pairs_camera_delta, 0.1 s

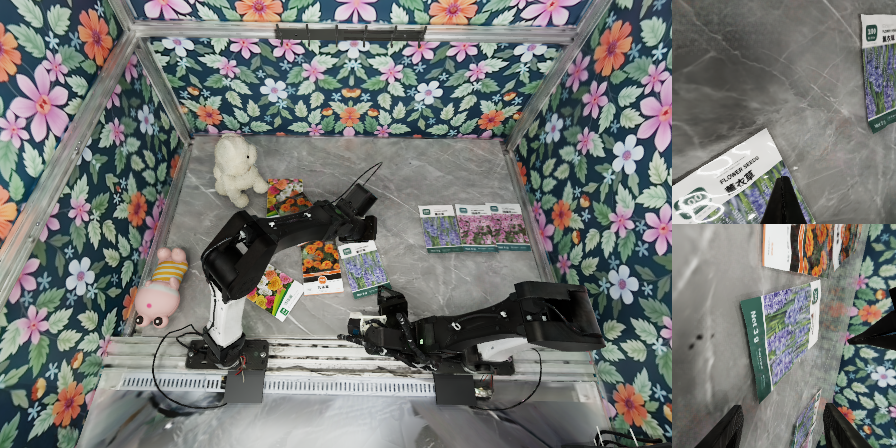R 121 192 914, -23 -43 87, -11 -88 -46, 56. L 92 28 990, 45 18 87, 89 -6 -45, 0. Camera 948, 0 -50 -87

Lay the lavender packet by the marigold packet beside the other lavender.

R: position x=-1 y=+0 z=+3 rotation rx=+4.7 ry=+0.1 rz=-2.9 | L: position x=-39 y=+23 z=+27 rotation rx=+1.8 ry=-8.7 rz=+7.4
